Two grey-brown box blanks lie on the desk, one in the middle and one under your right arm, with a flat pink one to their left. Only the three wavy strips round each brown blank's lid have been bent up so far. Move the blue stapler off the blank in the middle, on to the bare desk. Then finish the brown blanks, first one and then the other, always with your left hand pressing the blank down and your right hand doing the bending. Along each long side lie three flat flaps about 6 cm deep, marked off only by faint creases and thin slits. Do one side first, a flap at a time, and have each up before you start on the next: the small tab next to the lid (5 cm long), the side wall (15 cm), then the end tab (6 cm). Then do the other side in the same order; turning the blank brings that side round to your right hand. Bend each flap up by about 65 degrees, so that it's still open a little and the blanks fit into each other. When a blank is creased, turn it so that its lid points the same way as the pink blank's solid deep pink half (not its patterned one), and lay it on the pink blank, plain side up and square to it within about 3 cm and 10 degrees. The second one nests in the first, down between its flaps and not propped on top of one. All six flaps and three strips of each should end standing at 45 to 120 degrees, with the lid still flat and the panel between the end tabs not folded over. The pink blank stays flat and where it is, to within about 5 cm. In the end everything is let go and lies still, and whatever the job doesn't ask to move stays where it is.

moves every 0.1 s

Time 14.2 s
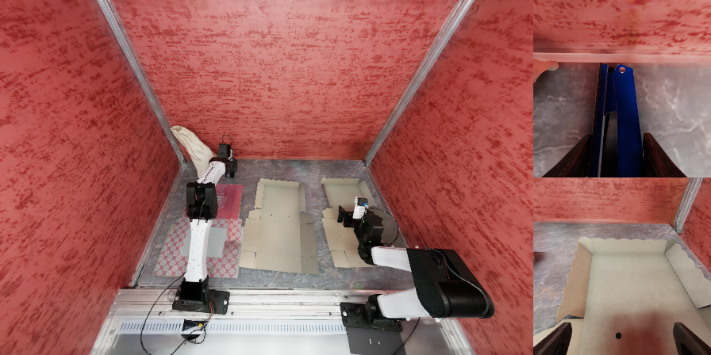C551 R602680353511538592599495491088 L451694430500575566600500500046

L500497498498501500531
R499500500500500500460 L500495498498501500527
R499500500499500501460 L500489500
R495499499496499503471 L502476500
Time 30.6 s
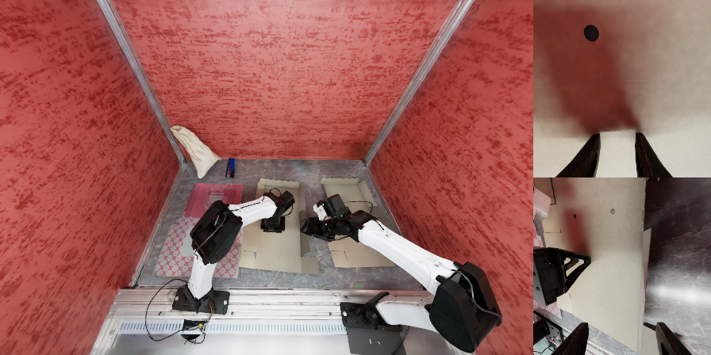C551 R546677320454587516587548491068 L511699331504600503599497490030

R513479467498498502525 L498522493498501504500
R514495461496498501505 L498522494498501504500
R513505458496498500500 L498522494498501504500
R513507459497498500500 L498522493497501504500
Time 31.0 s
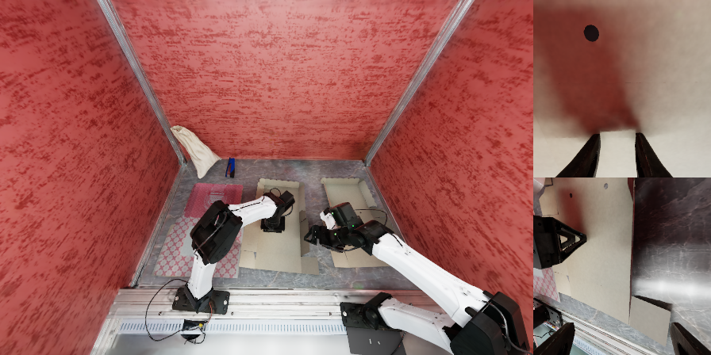C551 R550676309453587514587548491083 L511699331504600503599497490030

R509511463 L498522493497501504500
R506517467499499501500 L498522493498501504500
R504519473 L497522494498501504500
R502519483 L498522494498501504500
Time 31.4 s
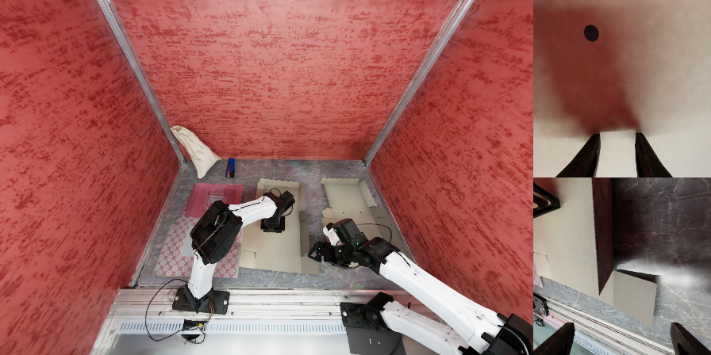C551 R553682297454588509588547491083 L511699331504600503599497490030

R498517493502501502500 L498522494498501504500
R497517497503500503500 L498522493497501504500
R496514501504500503500 L498522493497501504500
R494510504504500503500 L498522493498501504500
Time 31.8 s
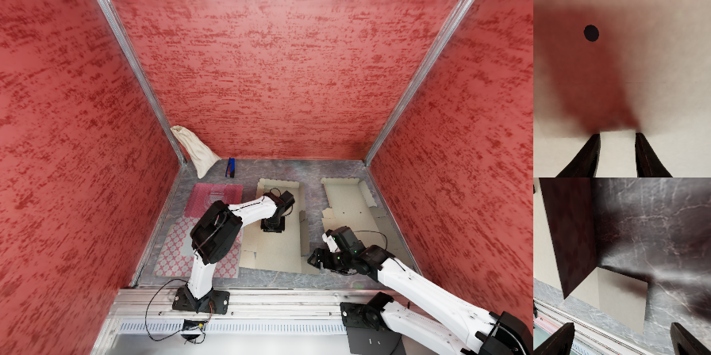C551 R553690293454588508588547490083 L511699331504600503599497490030

R493507505504500503500 L498522494498501504500
R493506506503501502500 L497522494498501504500
R494505505503501502500 L498522493498501504500
R494505505503501501500 L498522493497501504500
